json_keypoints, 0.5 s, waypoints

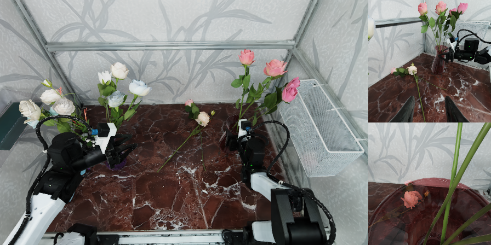R 407 -282 183, 98 12 -14, 12 -99 -1, 71. L 254 124 331, 52 -84 -14, -85 -52 1, 41. Camera -114 -51 882, 63 -1 -78, -2 -100 0
{"right": {"points": [289.2, -296.8, 200.2, 401.4, -237.0, 183.4, 412.7, -326.9, 182.8]}, "left": {"points": [191.8, 225.5, 347.6, 228.3, 108.3, 331.6, 279.9, 140.2, 331.0]}}

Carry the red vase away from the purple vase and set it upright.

{"right": {"points": [287.3, -296.7, 179.6, 399.4, -245.6, 160.0, 409.3, -313.2, 159.5]}, "left": {"points": [195.3, 225.4, 362.3, 225.1, 105.8, 350.8, 279.3, 135.3, 349.9]}}
